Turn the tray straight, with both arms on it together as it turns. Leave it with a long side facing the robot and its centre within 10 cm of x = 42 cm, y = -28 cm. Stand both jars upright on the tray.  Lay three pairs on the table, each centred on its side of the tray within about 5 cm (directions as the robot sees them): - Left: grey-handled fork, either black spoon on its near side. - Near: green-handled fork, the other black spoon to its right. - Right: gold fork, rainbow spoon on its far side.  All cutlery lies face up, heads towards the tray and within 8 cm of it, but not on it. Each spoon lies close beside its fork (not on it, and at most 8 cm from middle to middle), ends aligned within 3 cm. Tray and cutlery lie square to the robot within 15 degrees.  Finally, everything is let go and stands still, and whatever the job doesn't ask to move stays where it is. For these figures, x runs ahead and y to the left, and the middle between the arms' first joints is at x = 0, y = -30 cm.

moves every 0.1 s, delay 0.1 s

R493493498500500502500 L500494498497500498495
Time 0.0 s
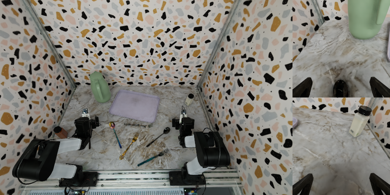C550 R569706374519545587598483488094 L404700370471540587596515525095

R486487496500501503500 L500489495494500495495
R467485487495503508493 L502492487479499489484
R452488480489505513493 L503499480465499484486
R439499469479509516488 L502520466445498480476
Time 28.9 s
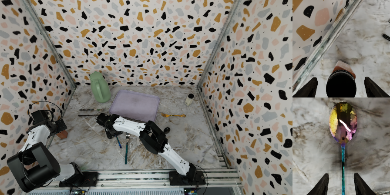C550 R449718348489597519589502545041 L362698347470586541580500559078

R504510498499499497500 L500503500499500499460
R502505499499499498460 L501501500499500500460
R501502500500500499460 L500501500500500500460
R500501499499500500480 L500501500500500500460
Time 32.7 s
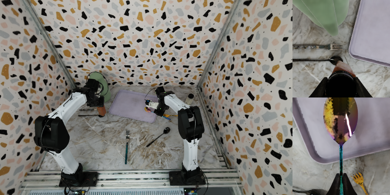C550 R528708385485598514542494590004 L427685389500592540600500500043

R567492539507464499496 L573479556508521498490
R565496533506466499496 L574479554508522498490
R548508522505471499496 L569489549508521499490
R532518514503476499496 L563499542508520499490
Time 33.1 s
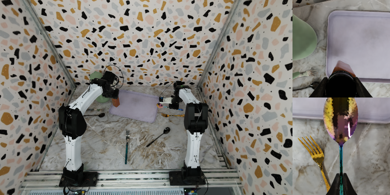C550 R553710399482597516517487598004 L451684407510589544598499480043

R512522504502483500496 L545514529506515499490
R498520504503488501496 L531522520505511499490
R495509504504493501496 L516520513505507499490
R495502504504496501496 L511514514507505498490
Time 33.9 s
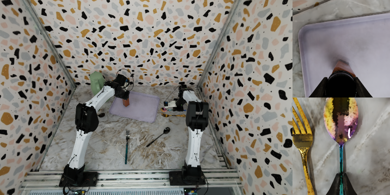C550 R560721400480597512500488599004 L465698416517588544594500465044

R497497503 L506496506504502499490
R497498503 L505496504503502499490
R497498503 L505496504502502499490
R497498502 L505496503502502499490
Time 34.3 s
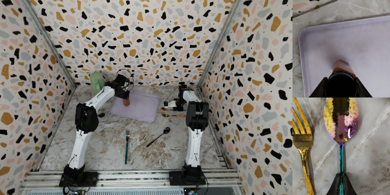C550 R560721400480597512499487599004 L465698416517587545594500465044

R497498502 L505496503
R497498502 L505497503
R497498502 L504497503
R497498502 L504497503
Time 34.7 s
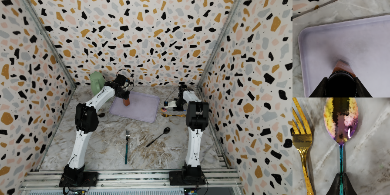C550 R560721400480597512499487599004 L465698416518587545593500464044

R497498502 L503497503
R497498502 L502497503
R497498502 L501497503
R497498502 L501497502
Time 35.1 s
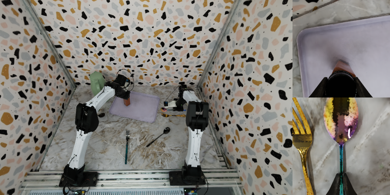C550 R560721400480597512499487599004 L466698416519587546593500463043

R497498502 L500497502
R497498502 L500497502
R497498502 L500497502
R497498502 L500497502
R497498502 L499497501
R497497502 L499497500
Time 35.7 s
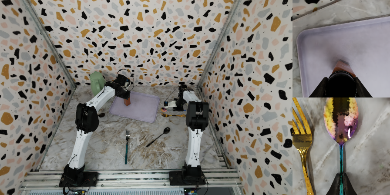C550 R560721400480597512499487599004 L466698417519587546593499463043

R497498502 L499497500
R497498502 L499497500
R497498502 L499497500
R497498502 L499497500
R497498502 L499497500
R497481504504500500517 L499496500501500500534
R497464506506500500517 L499496500501500500534
R496451503505502500514 L498475496503500499530
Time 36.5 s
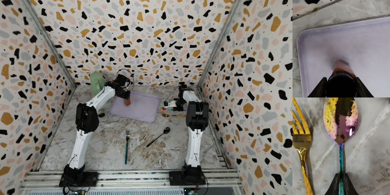C550 R560720401480597514499486599013 L466698417519587546593499463060

R494439498502504500500 L495455490505500499500
R486435495500515501500 L491441480504500499500
R479439489497525502500 L488435472503500499500
R469455479491540502500 L485456468499504504500
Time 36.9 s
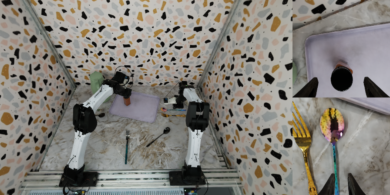C550 R558712403480597516505485599020 L466686416521583551593499463076

R465468475487551502500 L483483468495509509500
R463477473486560502506 L478528467487522520489
R465482470485566501506 L472561466482534529489
R468486471486569499506 L466569461480547535484
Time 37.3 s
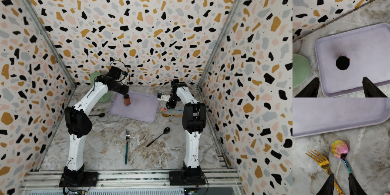C550 R544707397483598511545497589025 L463675410521583551588507452069

R469487473487571498500 L460569459479555536489
R469489474488571496500 L458565457478561534484
R469489474489572495500 L458561455477565531489
R472487476491568494500 L461557454476565526486
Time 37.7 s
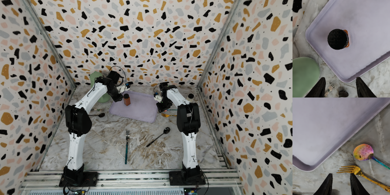C550 R531709389490599504588507546029 L453688402512594532549523416049

R475486479493564493500 L463555454475563523491
R484485485496551494505 L469547459477551517492
R492486492498539494505 L475539464479539513500
R501489496499526495500 L482529472483524508500
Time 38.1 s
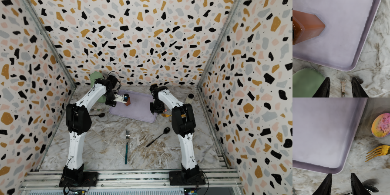C550 R520708383495600499600505495032 L444697394505599514493515401036

R504490499500516495500 L486524476486514506500
R506490500501510495500 L488521479487507504500
R506490501501506496500 L489520480488503504500
R506490501502504496500 L489520480488501504500
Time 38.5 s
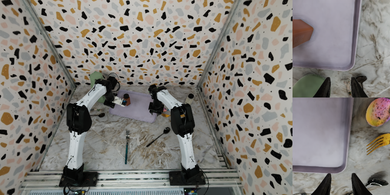C550 R520708382496600498598504480033 L443699393504599511477512403035

R505490502502503496500 L489520481488500504500
R504491501502502497500 L490518483489500503500
R503492501 L493512487492500502500
R502495500 L497505492496500501500
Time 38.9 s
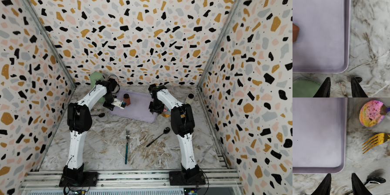C550 R521706383499600499597501477033 L440703390501600503476503403035

R500495500 L500499497
R499495500 L501498500
R498496501 L501498501
R499496500 L501498501
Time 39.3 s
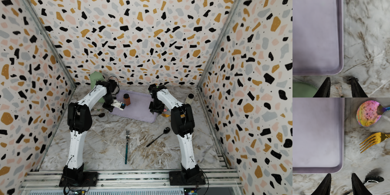C550 R521706382500600499597500476033 L439704388500600500476500403035

R499497501 L502498501
R499497501 L501498501
R499497501 L501498502
R499497501 L501498501
R499497501 L501498501
R499497500 L501498501
R499498500 L501498502
L501497502
L501497501
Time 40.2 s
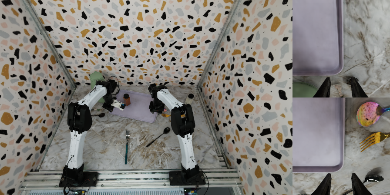C550 R521705382499600500597500476033 L439704388500600500476500403035

R500502499 L501497501
R500502499 L501498501
R500502499 L501498501
R500502499 L501498501
R500502499 L500498501
R500502499 L500498501
R499514498 L499510501
R499527496499501500500 L499523501
R498538496 L498535500500501500500
R497541499500502501500 L498539501
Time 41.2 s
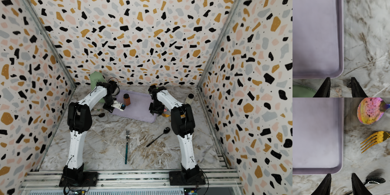C550 R522709381500600497597499477033 L439708387500600499476499403035

R496532504 L499530505
R496527506 L500523506
R497519506 L500515506
R498516504 L499511503
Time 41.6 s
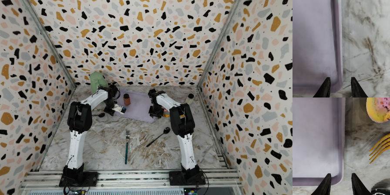C550 R521716380499600499597501476033 L439716388501600501476501403035

R500516500 L498509501
R501516498 L498509499
R501516497497501499500 L497509498
R501514498497501499500 L497509497
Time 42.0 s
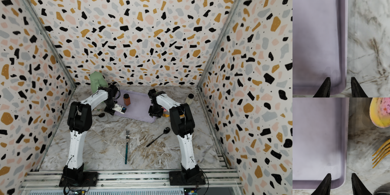C550 R520717381498600501597502476033 L440716389501600503476503403035

R501509498 L497509497
R500504499 L497508497
R500500500500500500495 L498507499498500501495
R500499500500500500495 L499507499498500501495
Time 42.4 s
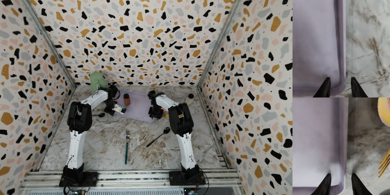C550 R521720381499600498597500475032 L439717388501600502475502403034

R500499500500500500490 L500505499498500501490
R500499500500500500490 L500501500500500501490
R500499500500500500490 L500497501501500500490
R500499500500500500490 L500496501501500500490
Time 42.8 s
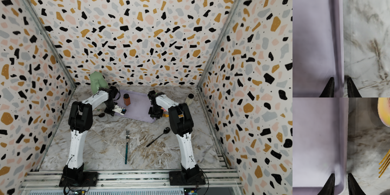C550 R521720381499600498597501475019 L439719388500600500475500403022

R500499500500500500491 L500496501501500500490
R500499500500500500493 L500496501501500500492
R499499501501500500495 L500496501501500500494
R499499501501500500495 L500496501501500500495
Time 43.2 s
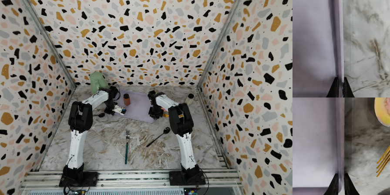C550 R521720381500600498597499475009 L439719388500600500475500403009

R499499501501500500495 L500496501501500500495
R499499501501500500495 L500496501501500500495
R499499501501500500505 L500497501501500500505
L500497501
